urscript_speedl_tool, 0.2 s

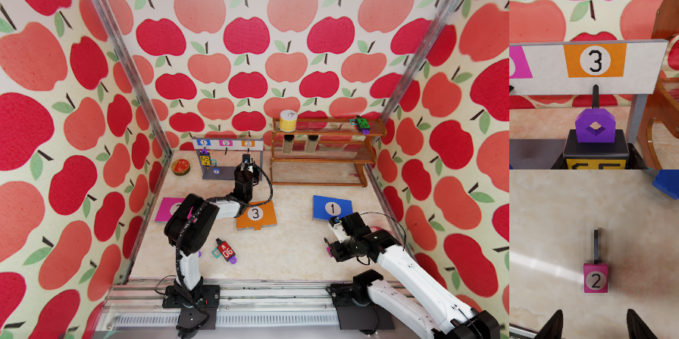R 325 821 277, -9 97 24, 94 0 33, 56. L -31 695 617, 4 10 99, 100 0 -4, 44. Camera 889, 0 77 64, 100 0 0

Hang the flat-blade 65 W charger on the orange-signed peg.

speedl(in_tool([0.000, 0.000, 0.000, 0.00, 0.00, 0.00]), a=5) # right
rq_move(105) # right
speedl(in_tool([0.003, 0.000, 0.010, 0.00, 0.00, 0.00]), a=5) # left
rq_move(255) # left
